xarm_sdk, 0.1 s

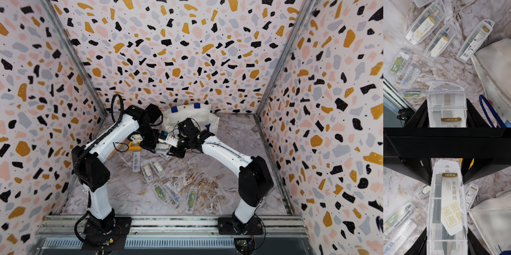R 297 31 194, 17 68 -71, 98 -20 5, 40. L 312 108 194, 2 -15 -99, 98 -19 5, 42. Camera -148 -63 884, 65 -1 -76, 0 -100 2
right.set_servo_cartesian([296.9, 31.3, 194.0, 176.0, -44.5, 81.5])
right.set_gripper_position(372)
left.set_servo_cartesian([311.7, 107.7, 194.0, 177.3, 8.0, 78.8])
left.set_gripper_position(389)

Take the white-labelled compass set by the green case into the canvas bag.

right.set_gripper_position(320)
left.set_gripper_position(596)
